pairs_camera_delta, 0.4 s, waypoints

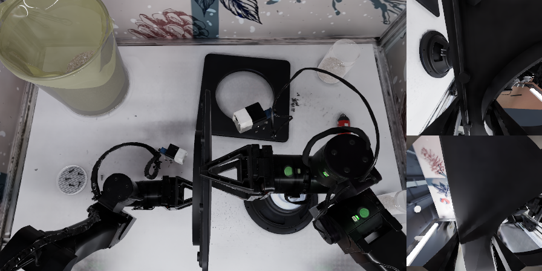R 9 59 450, -100 0 3, 3 32 95, 53. L 1 132 667, 100 0 0, 0 -33 -94, 48. Camera 848, -1 -31 -95

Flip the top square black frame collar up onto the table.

R: position x=+0 y=+0 z=-1 grip=+41 | L: position x=+0 y=+1 z=+2 rotation rx=-0.6 ry=-0.3 rz=+0.1 grip=-44
